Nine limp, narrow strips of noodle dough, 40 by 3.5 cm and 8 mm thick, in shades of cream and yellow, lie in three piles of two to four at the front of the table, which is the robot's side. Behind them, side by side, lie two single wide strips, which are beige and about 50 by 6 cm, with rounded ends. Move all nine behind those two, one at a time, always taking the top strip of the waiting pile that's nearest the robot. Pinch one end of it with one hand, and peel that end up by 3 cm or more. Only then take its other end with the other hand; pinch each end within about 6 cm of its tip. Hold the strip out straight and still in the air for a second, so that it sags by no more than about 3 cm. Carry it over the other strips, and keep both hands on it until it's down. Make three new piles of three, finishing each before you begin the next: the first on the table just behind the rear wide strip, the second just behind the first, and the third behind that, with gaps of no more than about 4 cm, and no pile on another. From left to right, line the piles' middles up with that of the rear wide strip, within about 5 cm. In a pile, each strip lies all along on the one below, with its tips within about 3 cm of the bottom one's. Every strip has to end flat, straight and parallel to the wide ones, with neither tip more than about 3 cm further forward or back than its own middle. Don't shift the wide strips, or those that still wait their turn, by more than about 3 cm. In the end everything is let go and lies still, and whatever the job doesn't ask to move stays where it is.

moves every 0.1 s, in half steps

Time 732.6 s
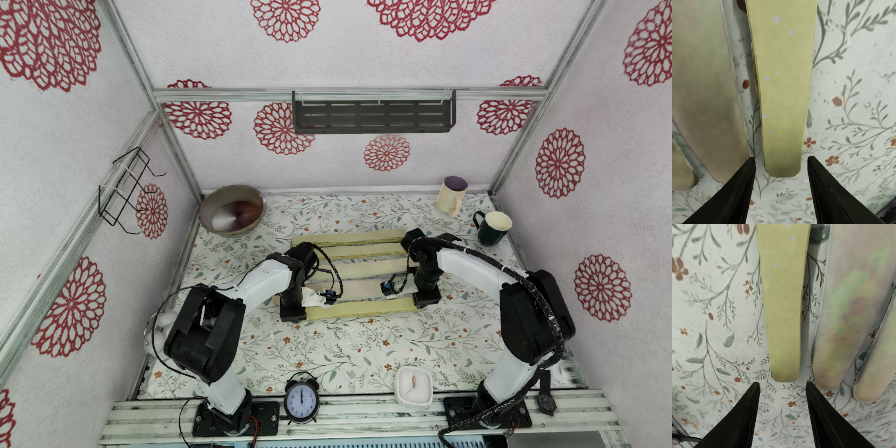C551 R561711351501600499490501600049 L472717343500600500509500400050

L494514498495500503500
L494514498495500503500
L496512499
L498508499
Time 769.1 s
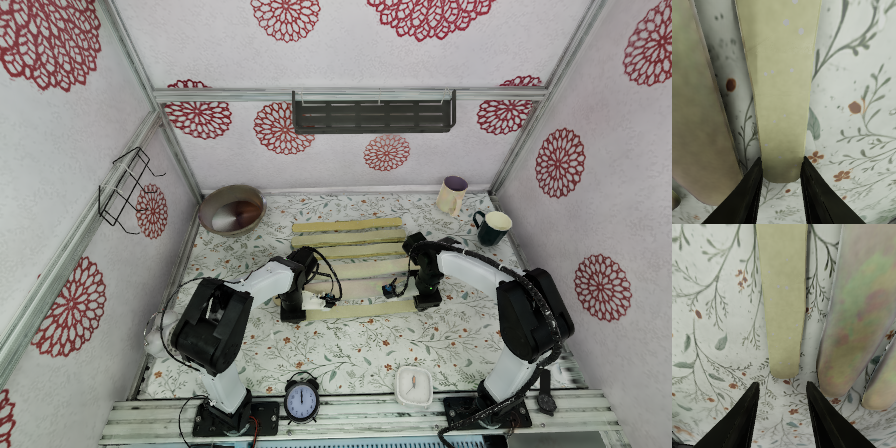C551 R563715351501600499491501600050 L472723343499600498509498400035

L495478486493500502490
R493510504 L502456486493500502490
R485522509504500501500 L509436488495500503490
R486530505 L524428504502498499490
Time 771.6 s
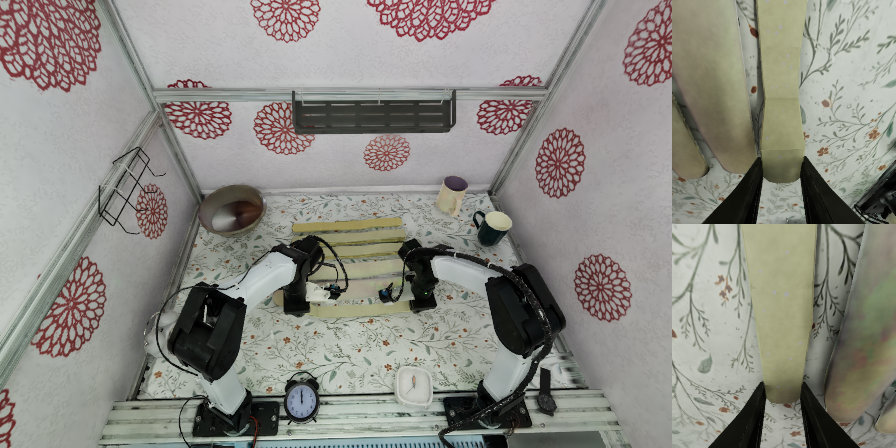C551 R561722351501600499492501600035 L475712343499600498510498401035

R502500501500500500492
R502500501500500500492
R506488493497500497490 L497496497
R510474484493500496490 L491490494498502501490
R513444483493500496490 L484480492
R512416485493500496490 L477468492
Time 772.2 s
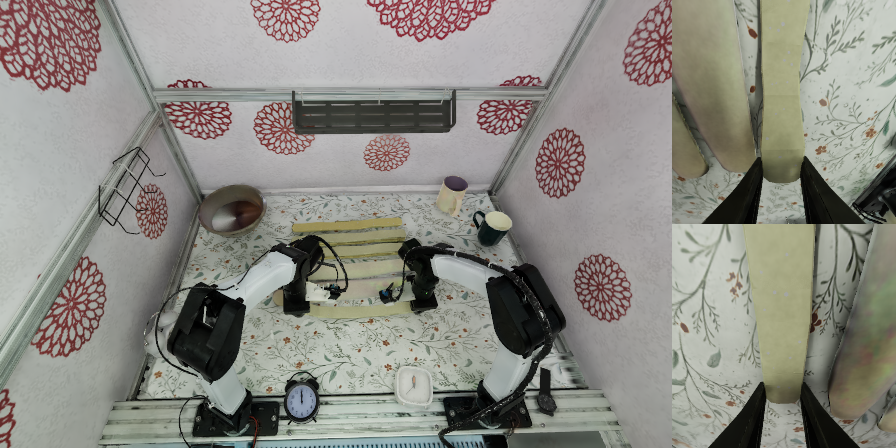C551 R562720350502600496492504600035 L475710343499600497510497401035

R508402494498500499490 L473464493
R507396498504500501490 L470464496499504502490
R509416498504500501490 L470476494499504504490
R508434500504500501490 L475484493499506504490
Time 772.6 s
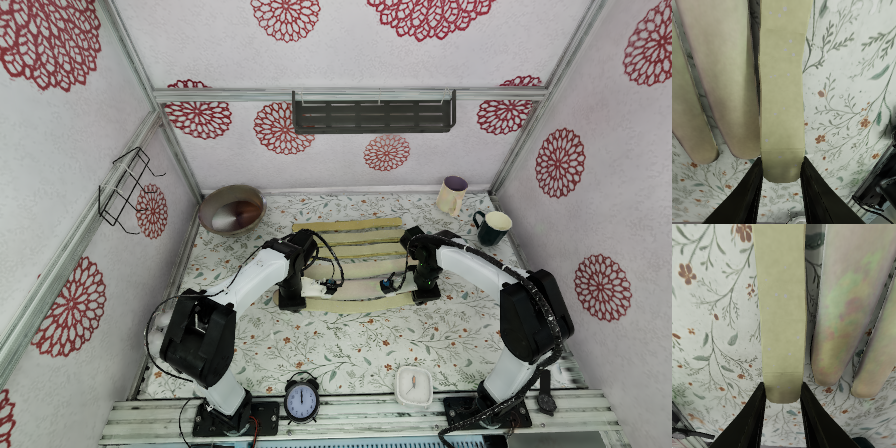C551 R561708351501600498492502600035 L473705344501600499510499400035

R511456499 L481492493497504505490
R511468499 L483494494497504505490
R511472497 L485496494498502506490
R511472499 L483500494498502506490
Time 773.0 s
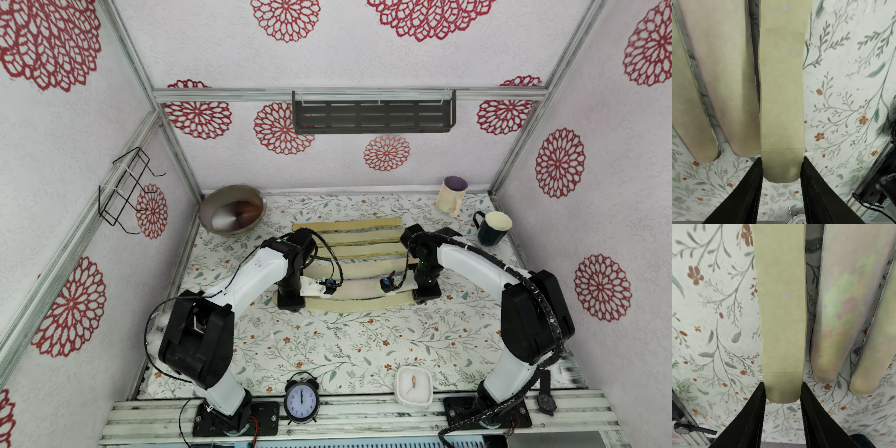C551 R561707351501600498491503600035 L473704343502600499509499400035

R510472501 L483500494498502506490
R510472501 L483500494498502506490
R510474503 L485500494498502506490
R508482502 L487502493
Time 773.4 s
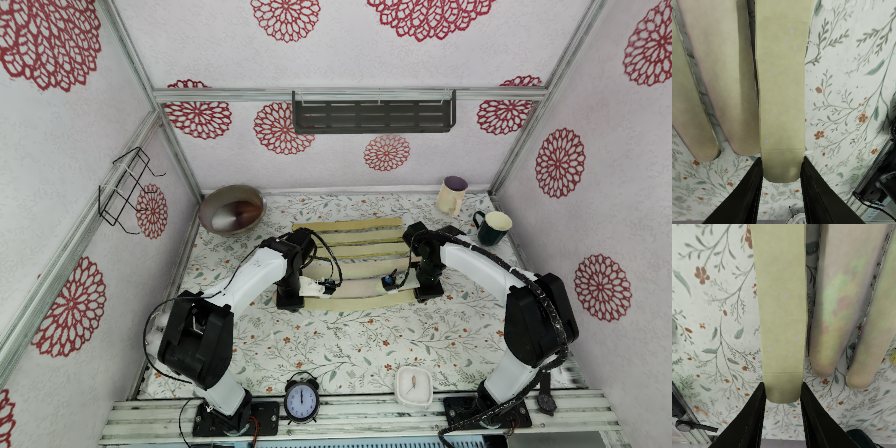C551 R561704351500600499491501600035 L472704343502600499508499400035

R504494499 L489502495
L491504496
R502502501 L491504496
R502502501 L493504496
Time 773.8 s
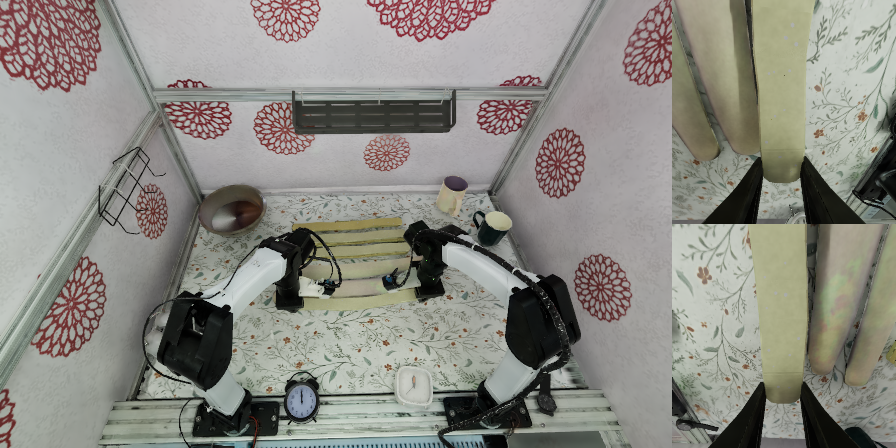C551 R561703351500600499491501600035 L472704343501600499507498400035

L493504496
L494504498
L496502499
hold
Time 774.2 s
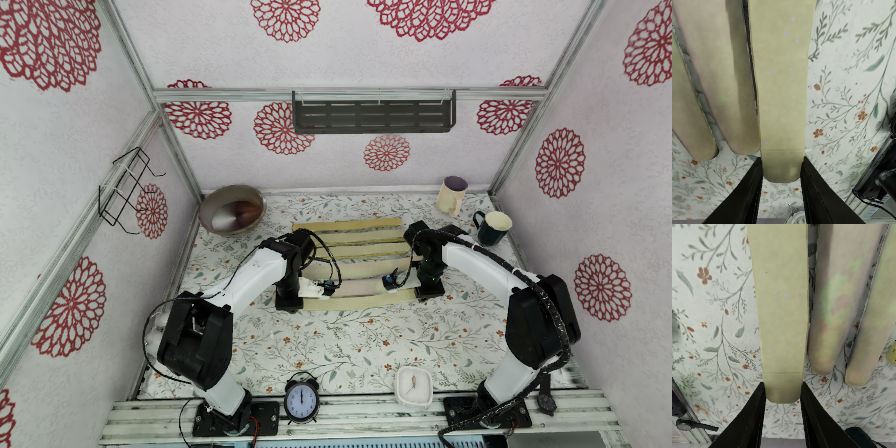C551 R561703351500600499491501600035 L471704343501600498507498400035

hold
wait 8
R500502516504500499490 L500500516504498501490
R499502535510500501490 L499500535508498500490
R496502571518500501490 L499498574516500500490
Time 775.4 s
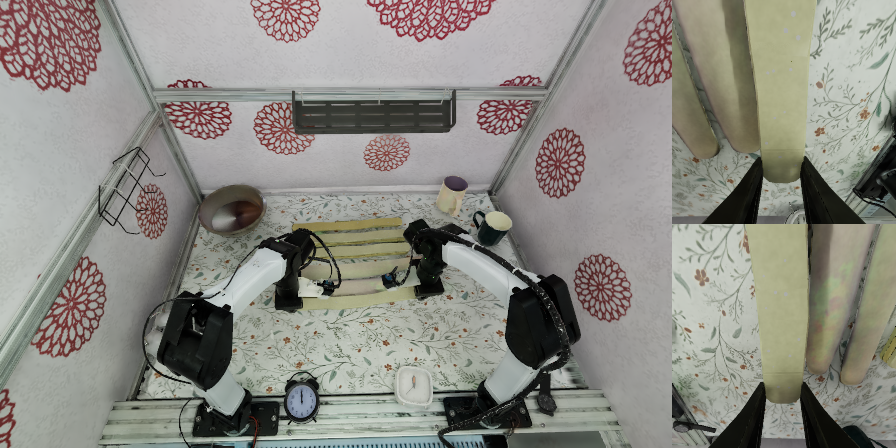C551 R560702353499600501491499600035 L471704344499600499508499400035

R497504605524502502490 L500496612525500498490
R498504640531502500490 L502498651533500498490
R499504661535502499490 L501498672537502499490
R499502671539500500490 L499496684541504500490
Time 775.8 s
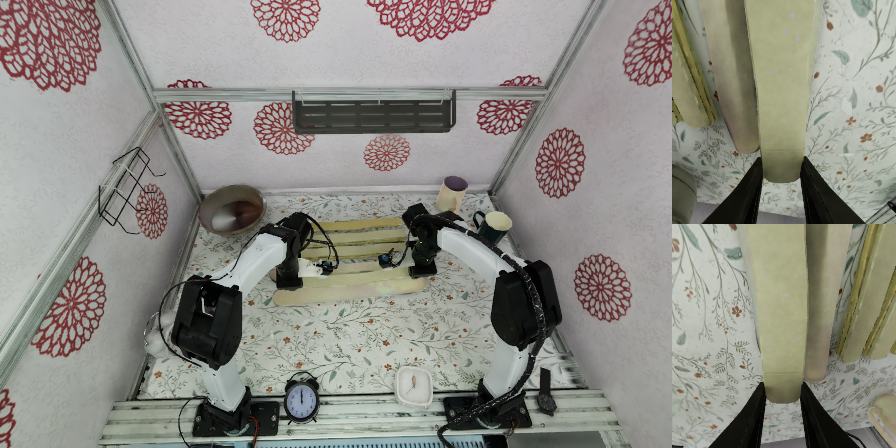C551 R559702372497599514493486599035 L469704363498599512509512401035

R498500673539500500490 L498494688543504501490
R498500673539500500490 L498492688543504501490
R498498673542500499490 L498490690543504501490
R501500672539500500490 L495490691544504499490
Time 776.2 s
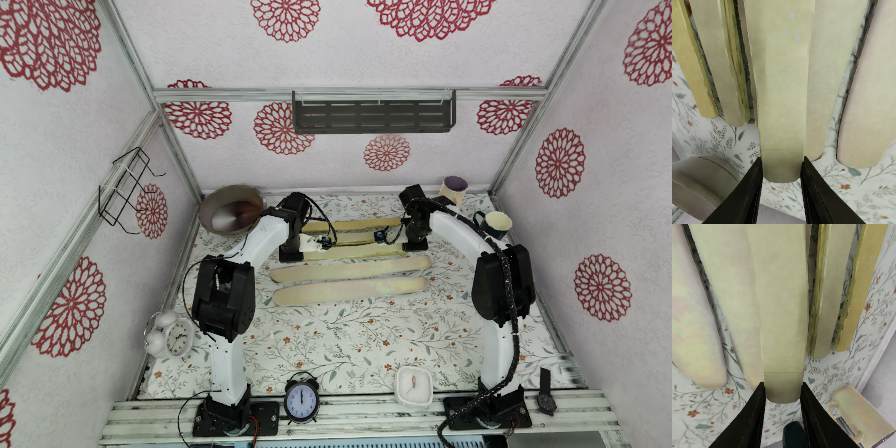C551 R558702396497595530493470595035 L468704388496596528508528404035

R503500670539502500490 L496490689544504499490
R502498668539502500490 L496492681544504499490
R503498662539502500490 L497492677541504500490
R503518637531502500490 L496512650533504498490
